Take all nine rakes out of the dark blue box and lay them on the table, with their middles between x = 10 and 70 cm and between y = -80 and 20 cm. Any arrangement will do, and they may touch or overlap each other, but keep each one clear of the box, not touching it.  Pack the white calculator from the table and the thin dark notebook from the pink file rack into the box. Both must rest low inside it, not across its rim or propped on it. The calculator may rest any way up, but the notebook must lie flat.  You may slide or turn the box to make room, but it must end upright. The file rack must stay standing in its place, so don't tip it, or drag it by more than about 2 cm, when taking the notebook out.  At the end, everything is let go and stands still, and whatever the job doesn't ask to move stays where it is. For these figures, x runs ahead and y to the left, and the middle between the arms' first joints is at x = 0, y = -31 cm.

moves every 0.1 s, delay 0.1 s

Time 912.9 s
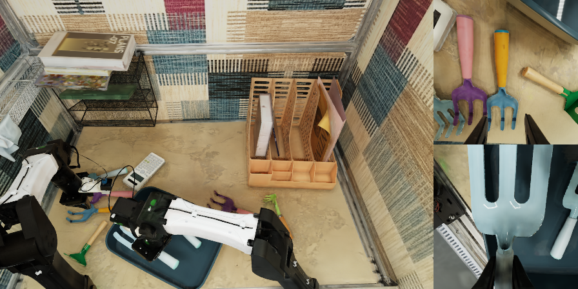C551 R456694305483598492553515584019 L392700352515599499507497400040

R560491512502512501490
R570477520504517505490
R574475523506520508490
R573481523506520507490
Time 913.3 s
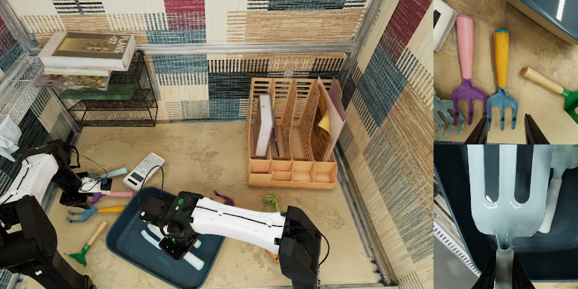C551 R480694308485599493564515576019 L392700352515599499507497400040

R574491522505520505490
R575497521505519503490
R576498521505519503490
R577497520505518503490
